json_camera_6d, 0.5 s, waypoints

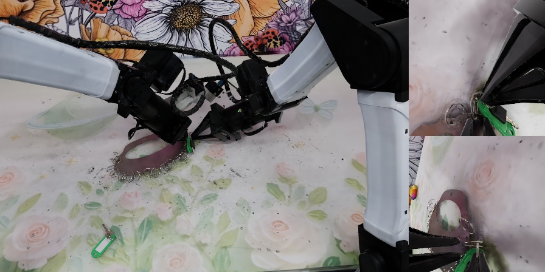R -18 -1 697, -84 36 41, 51 23 83, 2. L -53 -2 679, 35 37 86, 72 48 -50, 11. Camera 512, -2 -71 -71
{"right": {"position": [-0.018, -0.001, 0.697], "rotation": [-0.207, -0.903, 0.376, 0.505, 0.231, 0.832], "gripper": 0.002}, "left": {"position": [-0.053, -0.002, 0.679], "rotation": [0.594, -0.799, 0.096, 0.723, 0.477, -0.500], "gripper": 0.011}}

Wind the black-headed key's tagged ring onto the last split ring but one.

{"right": {"position": [-0.018, 0.000, 0.694], "rotation": [-0.211, -0.901, 0.380, 0.488, 0.240, 0.839], "gripper": 0.000}, "left": {"position": [-0.055, -0.001, 0.677], "rotation": [0.594, -0.798, 0.100, 0.725, 0.477, -0.496], "gripper": 0.011}}
